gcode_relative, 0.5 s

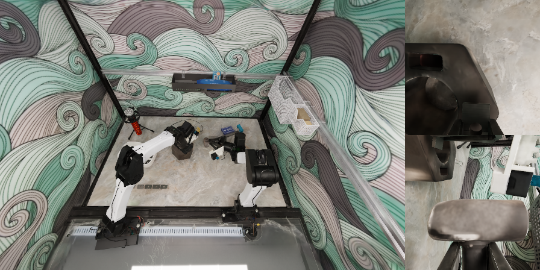R 382 -196 155, 55 81 -19, 16 12 98, 20. L 383 -45 97, 26 -19 -94, -77 -63 -9, 22. Camera -146 -61 882, 62 -10 -77, -12 -99 3

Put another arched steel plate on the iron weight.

T1 G91 G1 X0.0 Y0.0 Z0.0 A0.0 B0.0 C0.0 S0.0
T2 G91 G1 X0.8 Y-0.2 Z-13.1 A1.5 B1.5 C0.2 S11.3
